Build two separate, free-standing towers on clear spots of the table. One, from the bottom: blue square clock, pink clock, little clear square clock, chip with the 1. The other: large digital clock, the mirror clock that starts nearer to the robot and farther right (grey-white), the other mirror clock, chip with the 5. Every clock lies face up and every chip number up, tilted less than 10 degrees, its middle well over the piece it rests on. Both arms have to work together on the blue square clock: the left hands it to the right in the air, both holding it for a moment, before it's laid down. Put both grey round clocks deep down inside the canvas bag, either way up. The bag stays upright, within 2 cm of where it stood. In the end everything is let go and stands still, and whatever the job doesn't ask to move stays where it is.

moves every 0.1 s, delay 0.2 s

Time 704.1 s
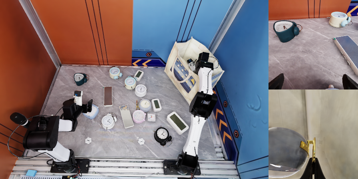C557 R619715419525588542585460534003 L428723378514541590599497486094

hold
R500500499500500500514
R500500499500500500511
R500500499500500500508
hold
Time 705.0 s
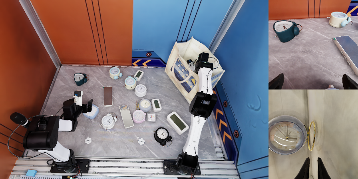C557 R619716419524588541585461534014 L428723378514541590599497486094

R499465500506500500500
R498452500509500500500
R498435499512503497500
R498423498514505495500
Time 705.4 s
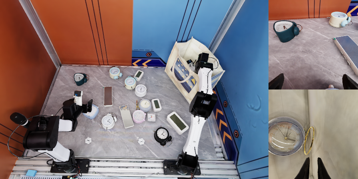C557 R619715419524588541585461534014 L428723378514541590599497486094

R501415494516506496500
R503415490516505498500
R504418480515504503500
R507420474515502506500
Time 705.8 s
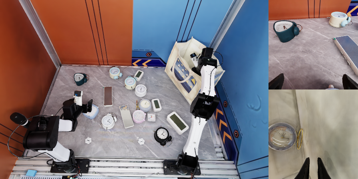C557 R620698419529582550585454526014 L428723378514541590599497486094

R508420467516501509500
R509418464518500511500
R494422462518501513500
R478430462516500514500
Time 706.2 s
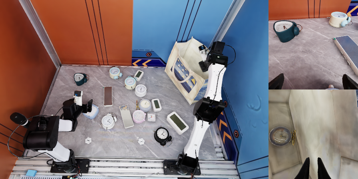C557 R623677412528574561587454516014 L428723378514541590599497486094

R453458459505503513500
R434483459495505511500
R418503463488498509500
R413511466485491506500
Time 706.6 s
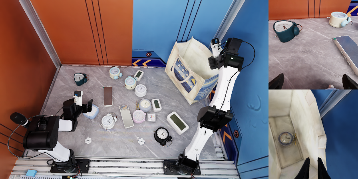C557 R619656400524568569592461506014 L428723378514541590599497486094

R418519467484478503500
R422523467485467501500
R428532467484454498505
R428536470485443496505
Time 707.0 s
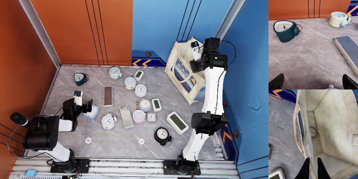C557 R590660392511578562592469524014 L428723378514541590599497486094

R430542472485437494500
R430546472485434492500
R432550473485433490500
R434556475484433488500
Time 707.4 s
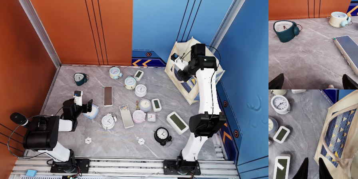C557 R571671385487588546566473570018 L428723378514541590599497486094

R436560476484434485500
R438557477487435484500
R439550479491436483505
R442546481495437482505
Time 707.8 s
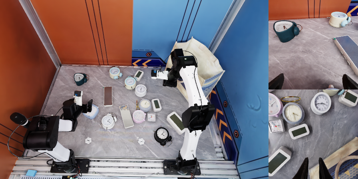C557 R551688381478596519506482598018 L428723378514541590599497486094

R445544482498440481500
R448545482499443481500
R457540483499453484500
R465533487500461487500
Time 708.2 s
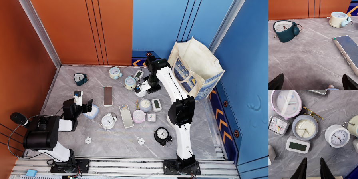C557 R529704378488599504445490583022 L428723378514541590599497486094

R478522490500474491500
R486514492499483494500
R495508494498490496500
R499506495497494497500
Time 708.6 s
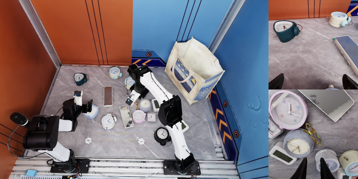C557 R516714375498600502418498557022 L428723378514541590599497486094

R501505494497496497500
R501504494497497498500
R501504493497497498500
R501504492496497498500
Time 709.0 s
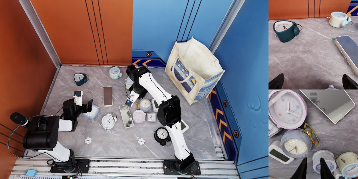C557 R515715375499600503416498554022 L428723378514541590599497486094

R501504492496497498500
R501503493496498498500
R501502495497499498500
R501500497
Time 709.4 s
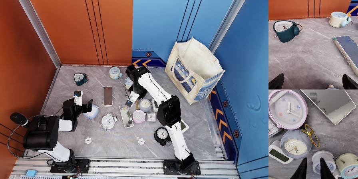C557 R515715374500600502415499552022 L428723378514541590599497486094

R500498498
R500498499
hold
R500498501
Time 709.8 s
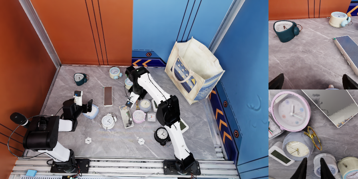C557 R515716373502600500414502551022 L428723378514541590599497486094

R500498501
R499498501
hold
hold
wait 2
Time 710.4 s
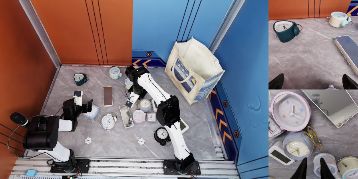C557 R515716373502600500414501551022 L428723378514541590599497486094

hold
R498504508506499499500
R496509515512499499500
R495518515515498496500
R495520513518497496500
R495515510516497497500
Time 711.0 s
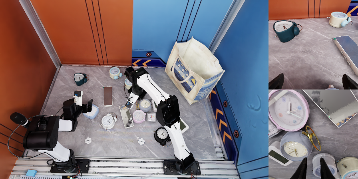C557 R515719374504600503414502550022 L428723378514541590599497486094

R496511508514498499500
R497507509510499501500
R499506507507500501500
R500504505505501501500
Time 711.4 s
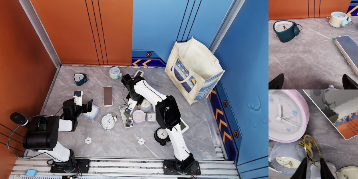C557 R514728373510599511411504546022 L428723378514541590599497486094

R501503502504501501500
R502501501503501501500
R501497502503501501500
R500493503503501502500
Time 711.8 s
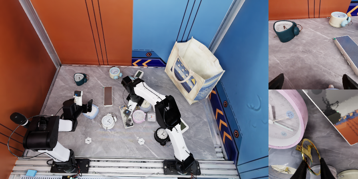C557 R514731373510599512411503546022 L428723378514541590599497486094

R500493503503501502500
R500493503503501502500
R500493503503501501500
R500494503503501501500
R500495502
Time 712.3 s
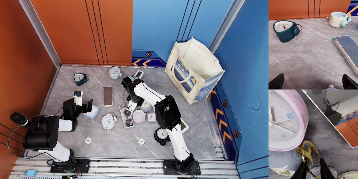C557 R514732373510599513411503546022 L428723378514541590599497486094

R501498501
hold
R501501499
hold
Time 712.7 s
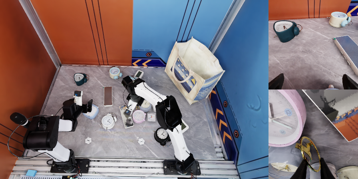C557 R514730374509598515412501547022 L428723378514541590599497486094

hold
hold
R500501499500500500477
R500501499500500500477
R500501499499500500491
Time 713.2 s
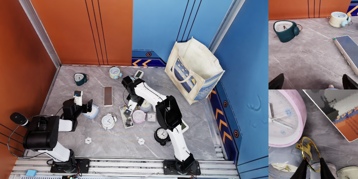C557 R514730374510598516412501547016 L428723378514541590599497486094

R499501498
hold
hold
R499495500
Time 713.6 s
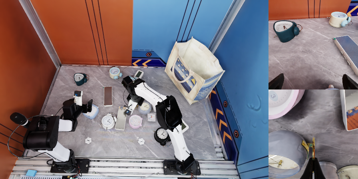C557 R514730374510598516412501547003 L428723378514541590599497486094

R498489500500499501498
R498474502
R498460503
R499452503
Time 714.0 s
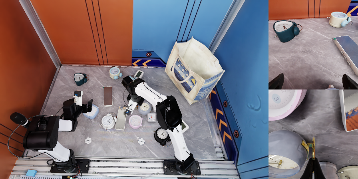C557 R514729373510598515412501547003 L428723378514541590599497486094

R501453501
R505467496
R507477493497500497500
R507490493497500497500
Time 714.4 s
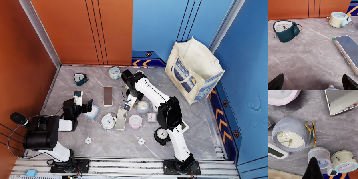C557 R512716375507598518412498547000 L428723378514541590599497486094

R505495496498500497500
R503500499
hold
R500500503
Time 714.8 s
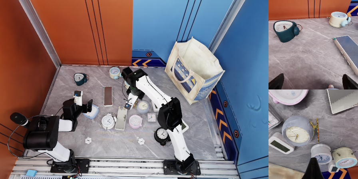C557 R514711373509598516412500547000 L428723378514541590599497486094

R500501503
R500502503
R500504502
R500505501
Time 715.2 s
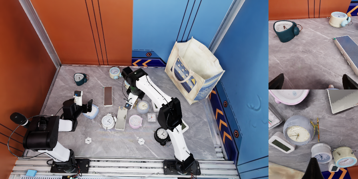C557 R514710373509598516412500547000 L428723378514541590599497486094

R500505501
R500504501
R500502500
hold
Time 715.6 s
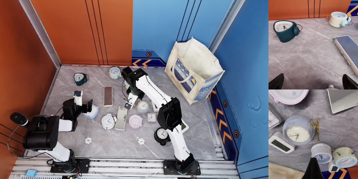C557 R514711374509598515412501547000 L428723378514541590599497486094

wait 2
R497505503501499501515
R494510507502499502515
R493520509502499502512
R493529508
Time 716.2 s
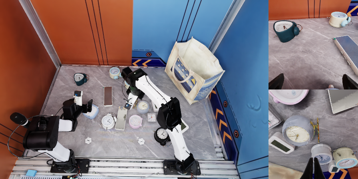C557 R514712374509598516412500547008 L428723378514541590599497486094

R494535507
R493536507
R494532506
R495529504
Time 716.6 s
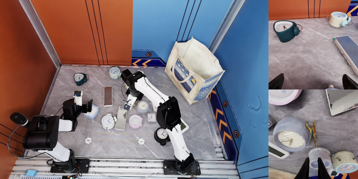C557 R513719376509598516412500547015 L428723378514541590599497486094

R497524503500498501500
R497521501
R498518500499499500500
R501518498
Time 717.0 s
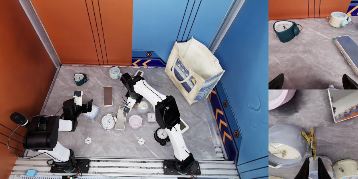C557 R512726376509598516412500547015 L428723378514541590599497486094

R501514498
R501511497
R500507499
R500507499
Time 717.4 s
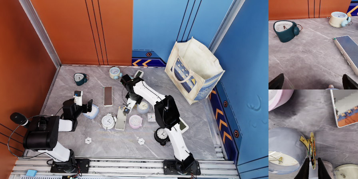C557 R512729376509598516412501547015 L428723378514541590599497486094

R500506498
R501506498
R501506498
R500504499
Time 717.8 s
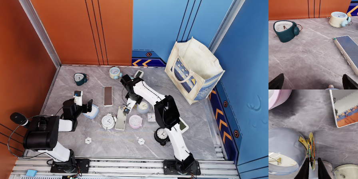C557 R512730376509598516412500547015 L428723378514541590599497486094

hold
hold
hold
hold
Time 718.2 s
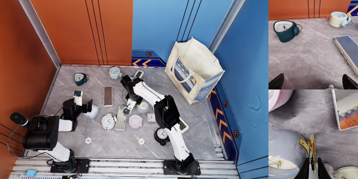C557 R512731376509598516412501547015 L428723378514541590599497486094

R500500499500500499493
R500500499500500500493
hold
hold
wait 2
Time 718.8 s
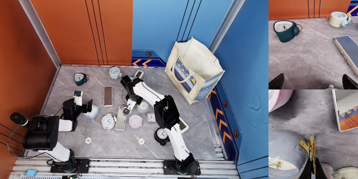C557 R512731376509598516411501547007 L428723378514541590599497486094

R500499500500500500494
R500498500500500500494
hold
hold
hold
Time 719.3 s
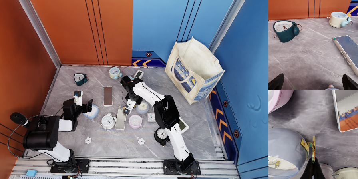C557 R512732376509598515411501546003 L428723378514541590599497486094

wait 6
R500493501
R499487503
R497473505502499501498
R498462505
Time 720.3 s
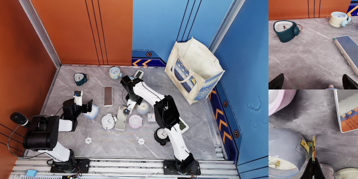C557 R512731376510598515411502546003 L428723378514541590599497486094

R511450500499508503498
R523440496496516504498
R542441490492531509498
R558441487489543513498
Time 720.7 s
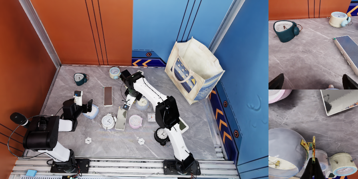C557 R511718378507598518412498548003 L428723378514541590599497486094

R566443484490552517498
R563438484493555521498
R554434484499556523498
R550437483501556524498
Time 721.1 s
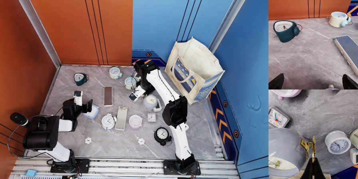C557 R529704377502600508439495579003 L428723378514541590599497486094

R547442485503556524498
R546445488506557525498
R547445492510557524498
R547443495513558523498
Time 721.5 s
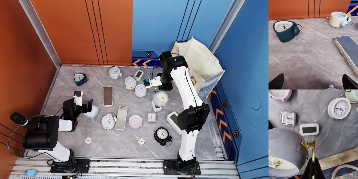C557 R549685372488598515494485599003 L428723378514541590599497486094

R546441500518558520498
R547441503520558519498
R550442505522559516498
R556441507524560512498
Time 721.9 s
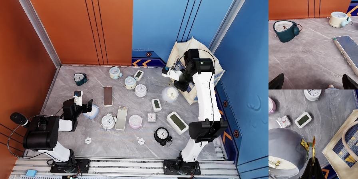C557 R566669367486593533552478582003 L428723378514541590599497486094

R563440512527555508498
R568437516529550504498
R572439520529539501498
R572442524528528499498
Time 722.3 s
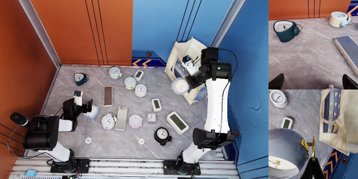C557 R583656365504586550589474538003 L428723378514541590599497486094

R571452533526516497498
R570461540523508496498
R563472550521503495498
R556479557520500495498
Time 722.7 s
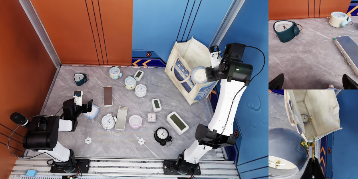C557 R605644368523575561595469503003 L428723378514541590599497486094

R541490558517498495498
R530496558514498496498
R519494547513498496498
R514488537513498496498
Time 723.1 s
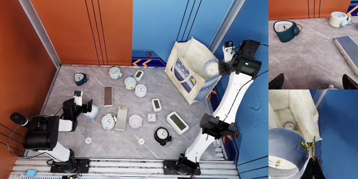C557 R623648380527572564595468496003 L428723378514541590599497486094

R507481523513498496498
R505476517513498496498
R504475516512498496498
R503477514512498496498
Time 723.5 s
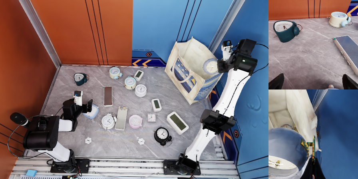C557 R627652388527572564595468496003 L428723378514541590599497486094

R503478513511498497498
R502481511510498497498
R502474510511499496498
R503476509510499496498
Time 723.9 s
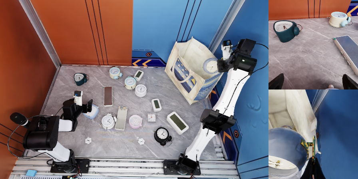C557 R627652389526571565595468497003 L428723378514541590599497486094

R503479506509500497498
R503489505506500498498
R502497503
R500497500
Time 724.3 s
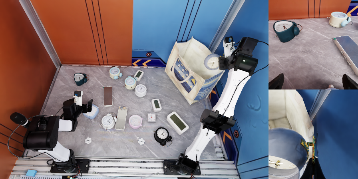C557 R627647391527565571594466495003 L428723378514541590599497486094

R500495498
R500496497
R500496497
R499498498
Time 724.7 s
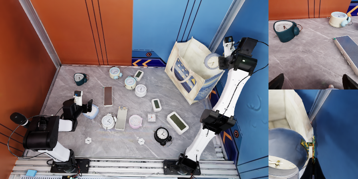C557 R628647392527564572594465495003 L428723378514541590599497486094

hold
R501502500
R501504500
R501504500
